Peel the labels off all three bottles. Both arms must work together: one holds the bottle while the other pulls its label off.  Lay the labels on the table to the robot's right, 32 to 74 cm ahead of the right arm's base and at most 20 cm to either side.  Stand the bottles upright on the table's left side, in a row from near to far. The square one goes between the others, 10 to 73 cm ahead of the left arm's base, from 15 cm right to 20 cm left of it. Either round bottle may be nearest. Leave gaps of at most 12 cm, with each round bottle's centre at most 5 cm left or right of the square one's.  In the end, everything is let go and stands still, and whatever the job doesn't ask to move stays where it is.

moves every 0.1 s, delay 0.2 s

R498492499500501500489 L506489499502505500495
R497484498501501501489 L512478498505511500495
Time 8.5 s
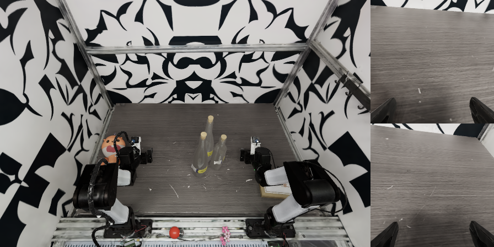C551 R591714372512548587599486494091 L443714374515548586599491487091

R492471493502502502474 L518461495508515500488
R486462488502502503479 L521446494511518500490
R480464475500503504473 L528445488511520499491
R478472463497504504483 L536450484511523499495
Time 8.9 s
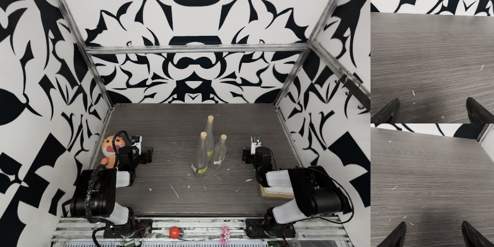C551 R588707370511547588599487495060 L446706373525543587597491477077

R478488450494506505484 L546459478510526498500
R481501443492508505492 L553465475510528497500
R484514438490509505493 L556465471510530496500
R488522436489510505500 L555465468510529495500
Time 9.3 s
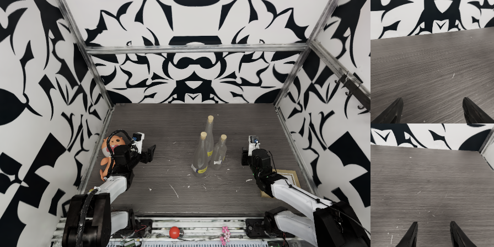C551 R575695359504544590600494498036 L457692367544532584589493456073

R490526438489509505500 L554463466509529495500
R491525441490509504500 L554462465509529494500
R492525447491508502500 L552460466509529493500
R492522453492508501500 L551456467510529492500
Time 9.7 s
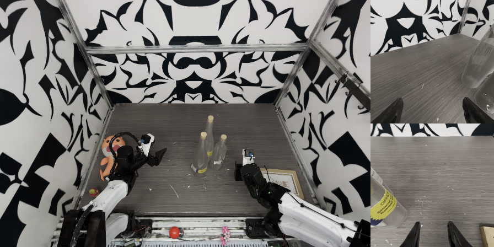C551 R563699340496552585600502503033 L474682358568522570573494431073

R486515462496506498500 L549453470511529491500
R478510467498503496500 L547451471512528490500
R467507475503500494500 L542456476511524490500
R458506482505497493500 L539463480510521491500
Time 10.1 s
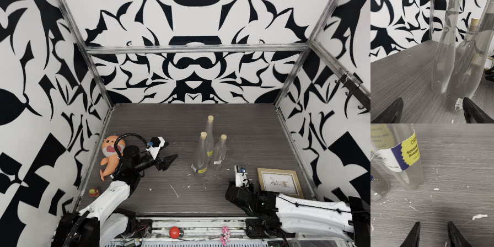C551 R553708323494562578600498509033 L489673348586513549550494413073

R449503496508496495500 L533471485508517493500
R441502505510495498500 L528475488507514494500
R435500516511495501500 L517478493507508495500
R430500521512493502500 L509480496506505496500
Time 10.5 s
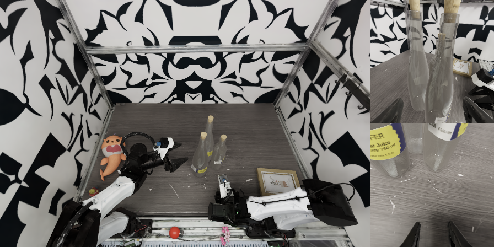C551 R538714319496563577598487515033 L501669342595506531532495405073

R429498528512493503500 L503482499505502497500
R431498533513493503500 L502484500505502498500
R432497538513493503500 L502485500504502498500
R433496539514493503500 L502485500504502498500
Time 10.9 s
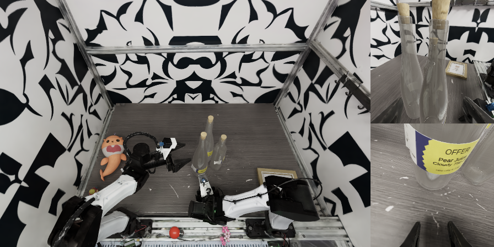C551 R516718325490558580597487522033 L502667341596505529529496404073

R433495542514493504500 L502488499504501498500
R434494544514493505500 L501493499
R435493546514494505500 L500496499
R435494546514494505500 L500498499
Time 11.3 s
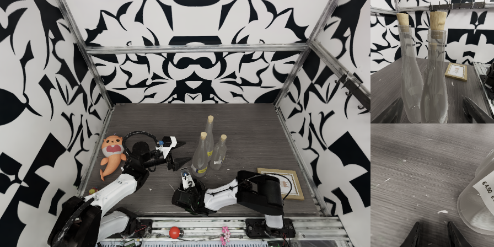C551 R496721338482550585595488527033 L503664341596502528528499404073

R436494545514494505500
R437494544513494505500
R441493545514495505500
R444492546514496505500
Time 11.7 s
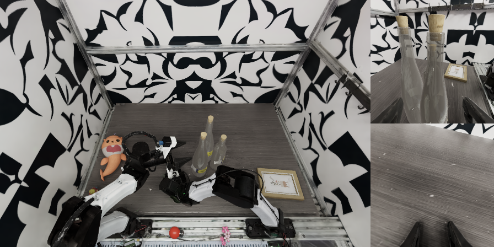C551 R477722353476538589595489530033 L503664341596502528528499404073

R453493545514499504500
R460493544514501504500
R475492538512504504500
R487491533511505503500
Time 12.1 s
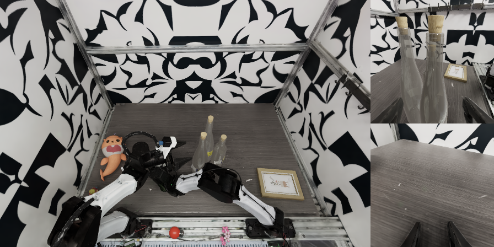C551 R460719369472524593595492530033 L503664341596501528528499404073

R507485523510509503500
R521480517510512503500
R536472508510514503500
R547466503510516504500
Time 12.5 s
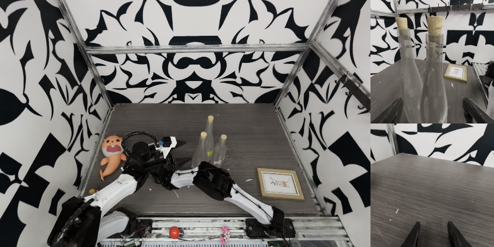C551 R460716378478513597597492523033 L503664341596501528528499404073

R542453496509514506500
R533438494510512509500
R515437492509508511500
R502443489508504511500
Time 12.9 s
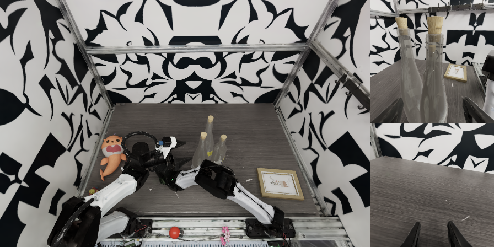C551 R470711377488509599598489513033 L503664341596501528528499404073

R497461490505502508500
R497476491503501505500
R500482495502501503500
R502483498502502503500
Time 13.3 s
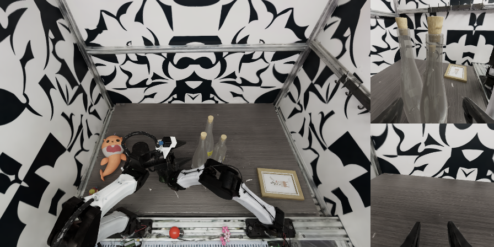C551 R470701375489503599599495511033 L503664341596501528528499404073

R502483498502502503500
R502483498502502503500
R501484498502501503500
R500487498502501503500
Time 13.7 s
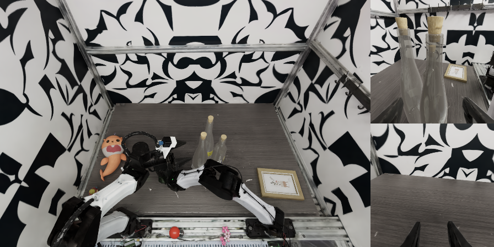C551 R471699375490502599599495510033 L503664341596501528528499404073

R500493498
hold
R499503499
R499503500
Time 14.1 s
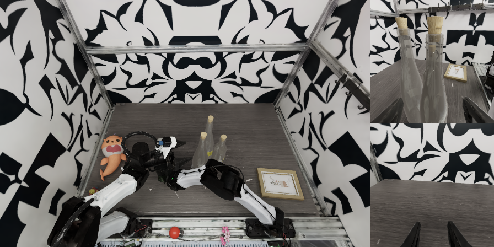C551 R471696374491500600600498509033 L503664341596501528528499404073

R500503500
R500503500
R500503500
R500503500
R500503500
R500503500
R500503500
R500503500
R500503500
R500502500
R500502500
R500502500
R500502500
R499502500 L508497507499497500500
R499502500 L516493515499493500500
L532489516499495500500
L544487519500497500500
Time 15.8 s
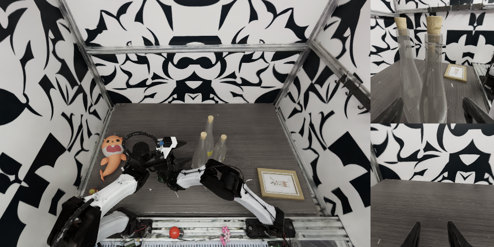C551 R471696374491500600600498509033 L507663341596501528528499404073

L543490517499499500500
L537494514499500500500
L520496512
L511497508
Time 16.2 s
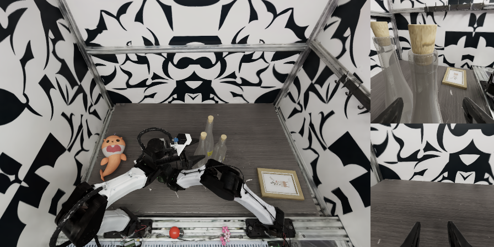C551 R471696374491500600600498509033 L519661343596502526526499404073

L504496507
L503495507
L503495507
L503495506
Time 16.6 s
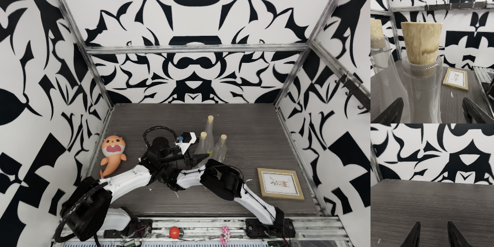C551 R471696374491500600600498509033 L521661343597503526526498403073

L503495505501499500460
L501496503501499500460
L501499502501500500460
L501501500500500500466
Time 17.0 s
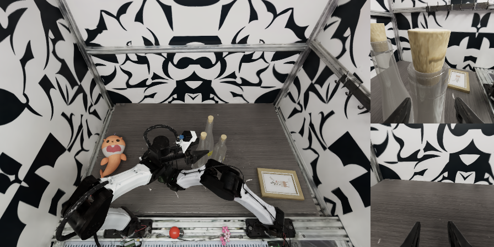C551 R471696374491500600600498509033 L521660345596502527527499404035

L501501500500500500467
L500501499500500500468
L500501499500501500468
L495481500504494497490
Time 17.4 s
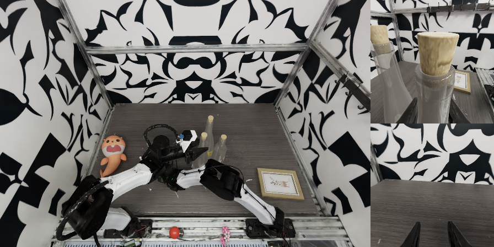C551 R471696374491500600600498509033 L522660345596502527528498404033

L490462501508488494490
L484448494508485494490
L477434486508483493490
L470425488510482492490
L467422495510481491490
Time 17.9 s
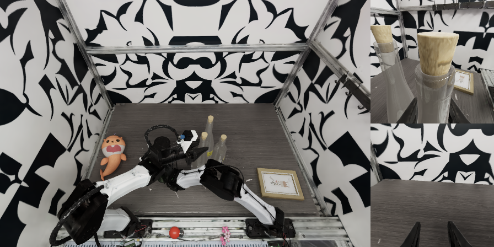C551 R471696374491500600600498509033 L520657343593505537537497407033

L460431518510476492490
L454441536509472492490
L448449548509467493490
L444450552509464493490
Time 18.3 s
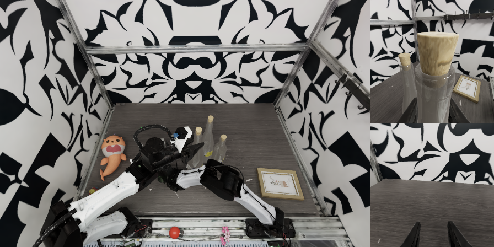C551 R471696374491500600600498509033 L512645345585503553553498415033

L446448549510463493490
L448446547510463493490
L450449544510463493490
L450450542510462494490
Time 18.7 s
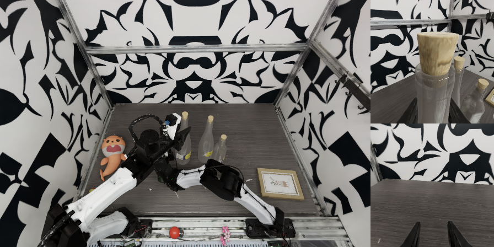C551 R471696374491500600600498509033 L499643362561507579579500439033

R502501501 L448452540510461495490
R502501500 L447453538509461495490
R503501501 L446452534509460496490
R503501501 L443454532509459497490
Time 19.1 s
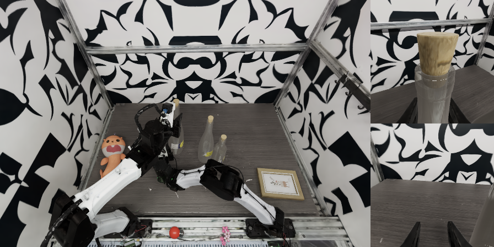C551 R470696374489500599599498511033 L490640376532508594595501467033

R504501502 L443456530508460498490
R505501502 L442459528507460500490
R505501502 L443462527506463501490
R504501501 L446466525506467501490
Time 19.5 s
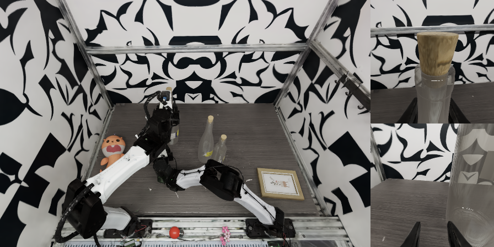C551 R469696374489500599599498511033 L481635389500507600600502499033

R494495500498497504500 L455468519507476499490
R486489499496493509500 L464468514508483498490
R491483498494494508500 L475467505509490497490
R498473499493495508500 L483466499510494496490
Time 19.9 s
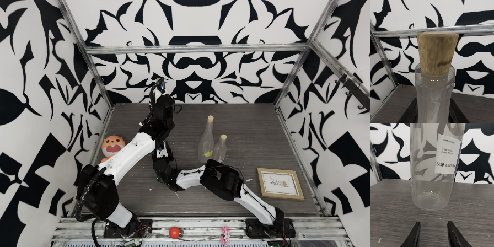C551 R471697374491502600600498509033 L469635399474509596596508526033

R499470499496498505500 L489466495510496496490
R498470498499499503500 L490466495510497496490
R497472500502502500500 L491466495510497496490
R498472503503504497500 L491466495510498496490
